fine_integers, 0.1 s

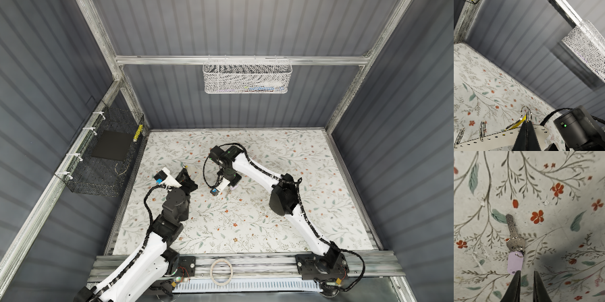R 343 63 51, 3 3 -100, 66 75 4, 13. L 300 242 245, 100 6 -8, 9 -77 63, 2. Camera -104 78 900, 61 -1 -79, -2 -100 0
34277,6326,5118,10962,29265,550,1341,30004,24209,24464,19056,7398,17934,153

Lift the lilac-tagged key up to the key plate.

34067,6280,4585,10662,29386,201,1355,30004,24209,24465,19048,7395,17952,0
